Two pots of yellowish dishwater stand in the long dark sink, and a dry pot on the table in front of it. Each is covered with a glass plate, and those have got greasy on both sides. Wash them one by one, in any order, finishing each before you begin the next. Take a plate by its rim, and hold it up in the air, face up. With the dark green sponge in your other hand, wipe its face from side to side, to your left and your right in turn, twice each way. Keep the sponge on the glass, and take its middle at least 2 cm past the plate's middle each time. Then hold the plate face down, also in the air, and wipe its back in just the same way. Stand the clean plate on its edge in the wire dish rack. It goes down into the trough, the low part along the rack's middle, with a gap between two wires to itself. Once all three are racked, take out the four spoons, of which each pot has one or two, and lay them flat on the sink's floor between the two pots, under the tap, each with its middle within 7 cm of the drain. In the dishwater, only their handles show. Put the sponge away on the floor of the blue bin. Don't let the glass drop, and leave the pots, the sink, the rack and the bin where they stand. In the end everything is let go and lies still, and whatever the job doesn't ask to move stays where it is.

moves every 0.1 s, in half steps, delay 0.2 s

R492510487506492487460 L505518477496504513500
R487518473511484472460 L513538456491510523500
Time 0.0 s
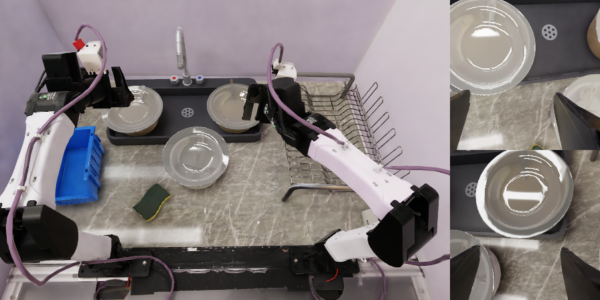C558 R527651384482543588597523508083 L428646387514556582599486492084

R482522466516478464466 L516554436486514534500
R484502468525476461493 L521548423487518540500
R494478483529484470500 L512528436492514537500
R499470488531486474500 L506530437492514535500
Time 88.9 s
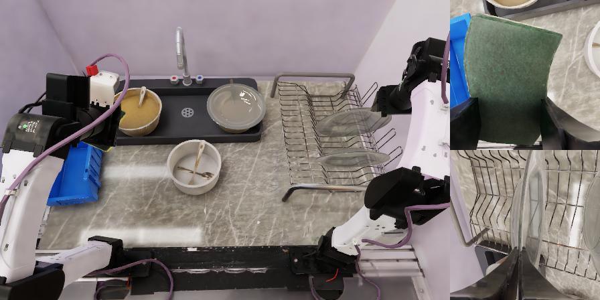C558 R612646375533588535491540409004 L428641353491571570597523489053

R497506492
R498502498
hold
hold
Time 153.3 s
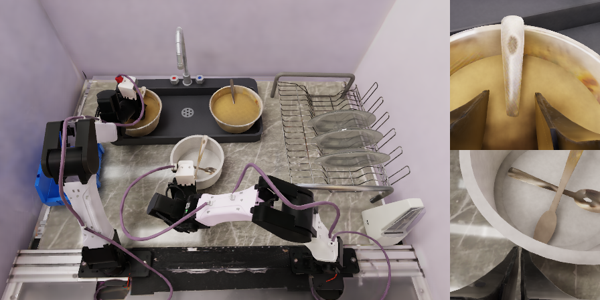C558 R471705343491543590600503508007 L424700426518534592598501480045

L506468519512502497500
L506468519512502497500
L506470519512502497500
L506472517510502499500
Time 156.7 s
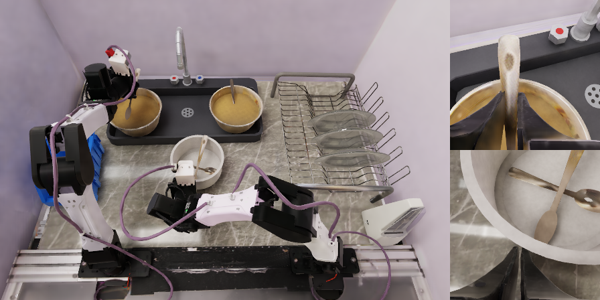C558 R471705343491543590600504509007 L425674429520531593598500478014

L498504498
L500512500
L500512500
L500512500
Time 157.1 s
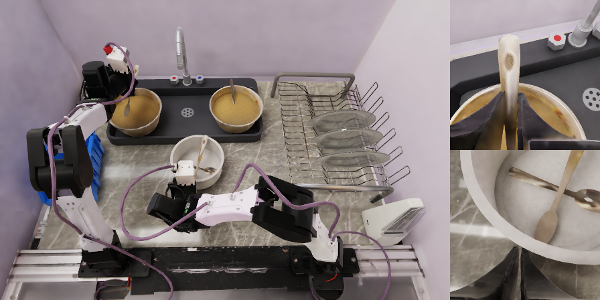C558 R471705343491543590600504509007 L425671429520529593598501478014

L500512500
L500512500
L500512500
L500510500
L500508500
L500508500
L500506502
L500506502
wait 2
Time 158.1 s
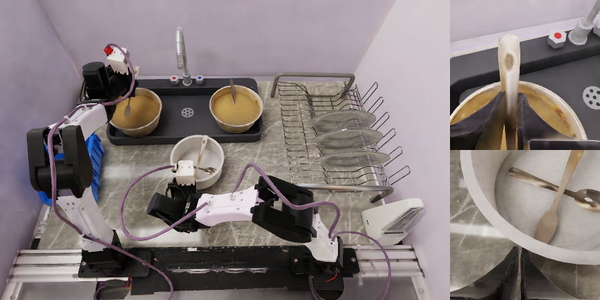C558 R471705343491543590600504509007 L425672429520530593598501478014

R493488477 L521496491499486494490
R484476454 L542490479497472488490
R506458451496498513540 L565482468494460481490
R535446453495494525540 L572458461497452478490
R549458476497498523533 L539438471504458483490
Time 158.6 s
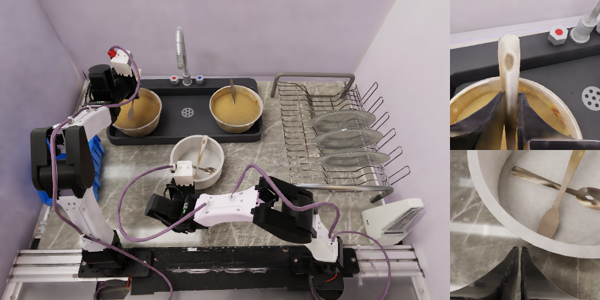C558 R469704341490544589599504509012 L429676428515533593599499485014

R562444494494498531506 L519440472504456483490
R551440506491496539500 L511460472500454482490
R563458506488494536500 L508478471496454482490
R566452510490492529500 L523488471494458483490
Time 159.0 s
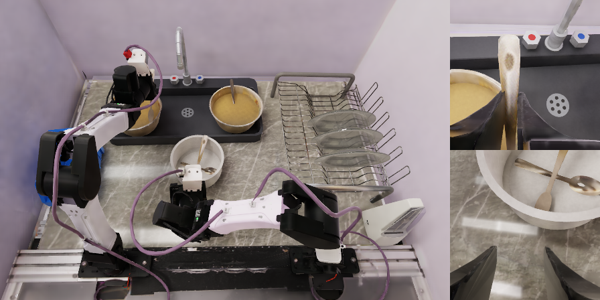C558 R475696335482545587598514513050 L440670424503532595600492500014

R560450511491490523500 L527490473494462485490
R567454508490488517500 L519488475494460485490
R557468505493490509500 L506482483496466486490
R561472507492492503500 L507486491494466487490
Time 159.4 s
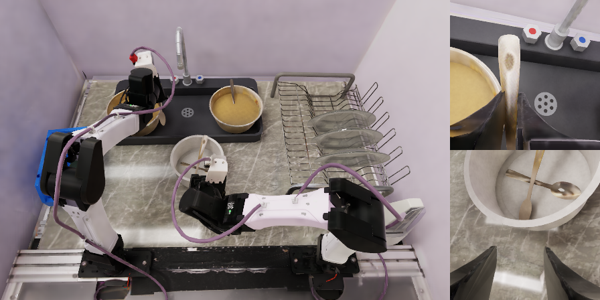C558 R486687336474546585595529513050 L446672421489536593598486517014

R565478506494490497500 L510492497494466485490
R584482508493490489500 L516504500490464485490
R575492507492492487500 L516516498488470487490
R573488505494490485500 L514538498483470490490
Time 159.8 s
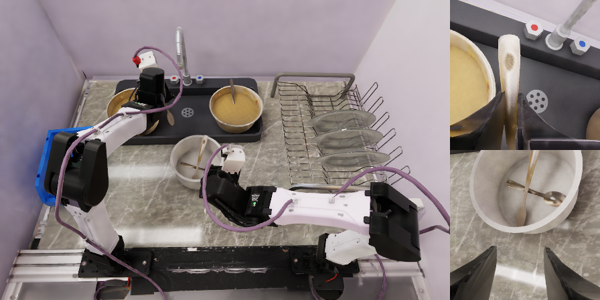C558 R494679338469547583592535515050 L449671420479539590593481530014

R575494505492490481500 L508546499480470488490
R588492507491490479500 L511548505480466488490
R575496505494492481500 L508538501483472490490
R573492503494490481500 L508542501481472490490
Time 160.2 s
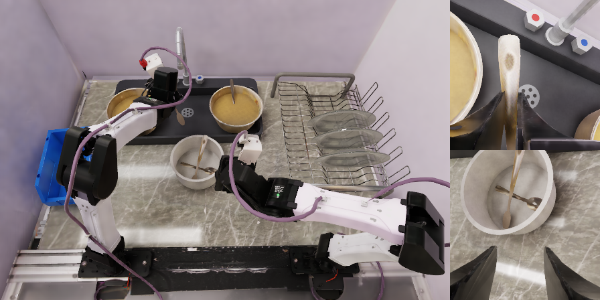C558 R504672341469549582593533516050 L453677420472546584588478542014

R571492503493488477500 L506550501479472491490
R582484508493488477500 L507556507477470491490
R563480508496490482500 L502552500479476493490
R559466507496488484500 L503558496477476495490
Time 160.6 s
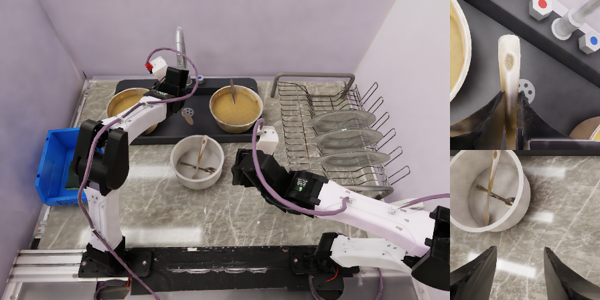C558 R516669343472553580595527516050 L456684423466554577582476553014

R558464509496486484500 L503556494475474495490
R570462514496486480500 L509556505477470493490
R558468509496488484500 L504548498479474495490
R555468507496486484500 L501554488477476497490
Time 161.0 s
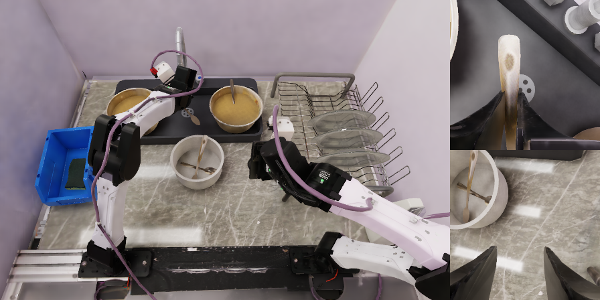C558 R527663346474556579596520517050 L459693425463563568575477562014

R557468507496484484500 L496554484476476499490
R566464512496484482500 L499550492478476499490
R556466509498486486500 L499544488480480500490
R543468505499484488500 L493540477482486504490
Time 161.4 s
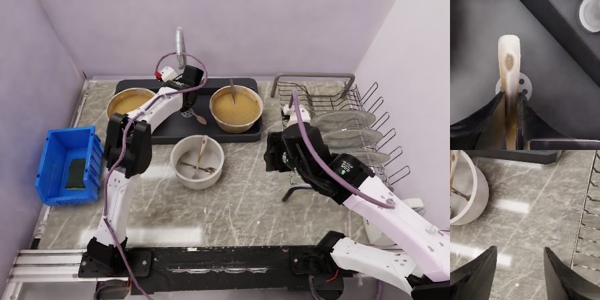C558 R537658348477559577597514518050 L461701428460570560567478571014

R533478504497482490500 L489530473485490506490
R531480506497484490500 L489520479491492505490
R525480507499486492500 L488516485493494505490
R517484506499486494500 L488516487495494505490
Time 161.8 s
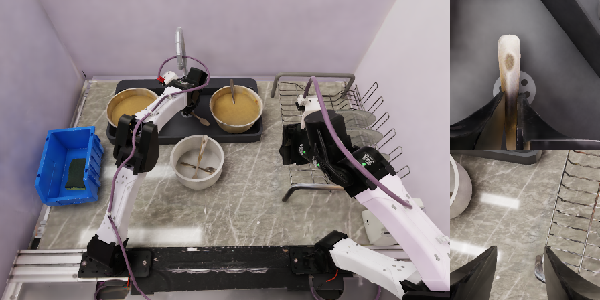C558 R546653350479561576598508520050 L462708427458573553563482576014

R511490507499488494500 L488516487493496505490
R511492509500490496500 L488520487493496505490
R509490509500492496500 L488522487493496507490
R509488511500492498500 L490524487493496505490
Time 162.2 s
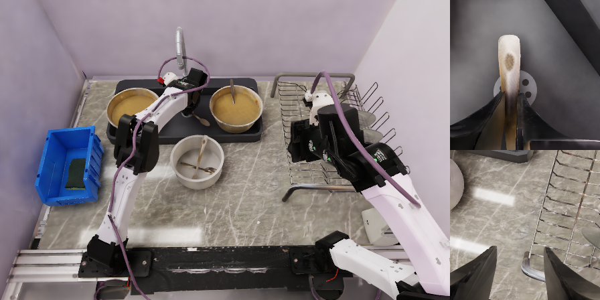C558 R550650350479563575597505523050 L462708427457574553562482576014

R509486511502494498500 L490522487495496505490
R505490509502494500500 L491520489495496505490
R499494508502494500500 L488516487495496505490
R495496509502494502500 L489512489495496507490
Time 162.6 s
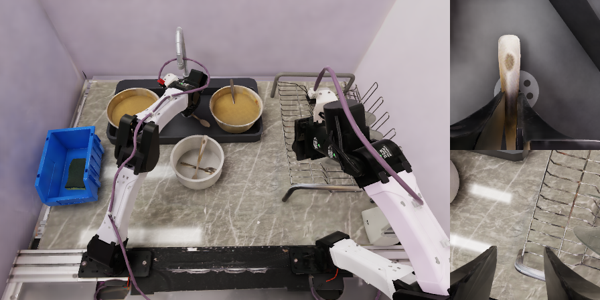C558 R553649350479564574597503524050 L462710427457574552562482576014

R495494509 L488512487495496507490
R495494511 L488512487493496507490
R495494511 L488512487495498507490
R495494511 L490510487495498507490
